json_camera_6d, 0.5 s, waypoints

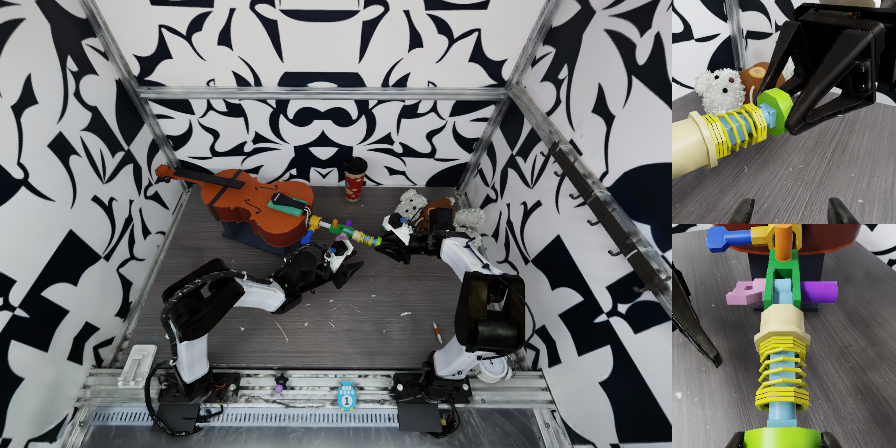R 133 58 882, -86 1 52, 34 -74 58, 33. L 59 101 861, 86 -31 41, 50 70 -51, 35. Camera 897, 1 -61 -79
{"right": {"position": [0.133, 0.058, 0.882], "rotation": [-0.390, -0.670, -0.632, 0.337, -0.742, 0.579], "gripper": 0.033}, "left": {"position": [0.059, 0.101, 0.861], "rotation": [0.123, -0.645, -0.754, 0.499, 0.697, -0.515], "gripper": 0.035}}

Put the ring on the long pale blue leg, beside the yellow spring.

{"right": {"position": [0.120, 0.053, 0.882], "rotation": [-0.390, -0.662, -0.640, 0.337, -0.749, 0.570], "gripper": 0.000}, "left": {"position": [0.059, 0.101, 0.861], "rotation": [0.123, -0.645, -0.754, 0.499, 0.697, -0.515], "gripper": 0.035}}
